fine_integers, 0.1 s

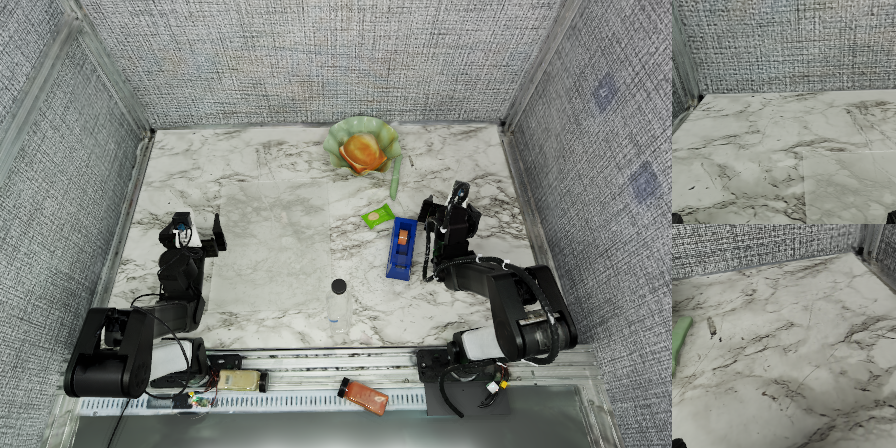R 373 -311 113, 90 -26 -34, -28 -96 -3, 92. L 325 314 140, 99 8 -10, 8 -100 -6, 91. Camera -167 -19 965, 50 0 -87, -2 -100 -1
37324,-31137,11304,24334,-3733,17139,9189,32496,31359,14021,-22599,-226,-20373,9133

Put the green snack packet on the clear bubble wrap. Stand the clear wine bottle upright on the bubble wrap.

36793,-27266,12178,24583,-7157,14359,8494,28068,25911,14834,-24281,3810,-21020,8464
